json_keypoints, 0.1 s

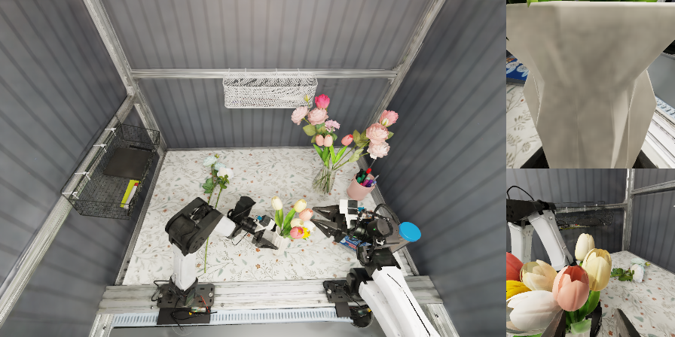R 174 -143 281, 36 93 8, 93 -35 -7, 40. L 168 -38 93, -45 -88 -12, -89 45 2, 61. Camera -122 65 891, 63 -2 -78, -3 -100 0
{"right": {"points": [131.6, -254.8, 272.3, 146.4, -132.5, 283.5, 202.2, -153.5, 279.5]}, "left": {"points": [222.0, 68.3, 107.7, 131.7, -19.3, 94.0, 203.6, -56.0, 92.3]}}

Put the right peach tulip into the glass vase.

{"right": {"points": [130.2, -239.5, 283.9, 149.4, -117.8, 295.2, 204.8, -141.5, 295.1]}, "left": {"points": [222.1, 68.3, 107.8, 139.0, -23.1, 93.9, 196.4, -52.3, 92.5]}}
